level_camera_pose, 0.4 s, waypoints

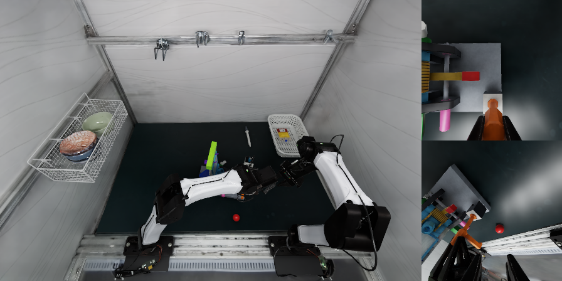R 281 684 344, -48 88 1, 61 34 -72, 24. L 145 723 354, 9 87 49, 98 1 -20, 20. Camera 862, -1 76 65, 100 1 0
R570671336452588501561534428024 L536681339509587549598501480020

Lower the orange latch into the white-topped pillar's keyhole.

R570671336451587501560534428024 L536681338533587537575500434000
